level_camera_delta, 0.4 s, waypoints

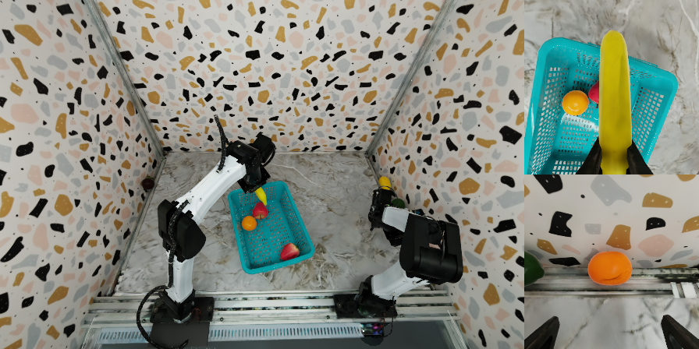R 562 790 382, 79 61 1, 2 -1 -100, 94. L -14 640 481, 9 95 30, 83 -24 51, 19. Camera 857, 1 76 64, 100 -2 0

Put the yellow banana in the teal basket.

R500499501500500500500 L579592494492480495495
